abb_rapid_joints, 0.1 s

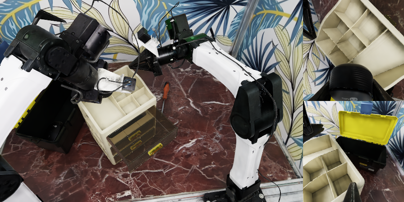R joints 19 108 100 -35 -63 -42, 391 -11 297, 2 95 -32, 100 -2 2, 0. L joints -44 96 123 -90 -12 65, 277 86 335, 44 -16 -88, -85 26 -47, 59. Camera -120 -7 774, 60 -8 -80, -13 -99 0
T_ROB_R: MoveAbsJ [18.7,107.6,100.0,-35.0,-62.6,-41.8], vmax, fine, tool0;
T_ROB_R: g_MoveTo 0.0;
T_ROB_L: MoveAbsJ [-44.5,96.5,123.0,-90.1,-11.6,65.3], vmax, fine, tool0;
T_ROB_L: g_MoveTo 59.3;

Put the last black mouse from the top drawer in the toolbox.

T_ROB_R: MoveAbsJ [18.8,107.5,99.2,-36.4,-60.0,-41.2], vmax, fine, tool0;
T_ROB_L: MoveAbsJ [-33.2,97.6,126.4,-86.6,-12.6,55.2], vmax, fine, tool0;
T_ROB_L: g_MoveTo 19.1;
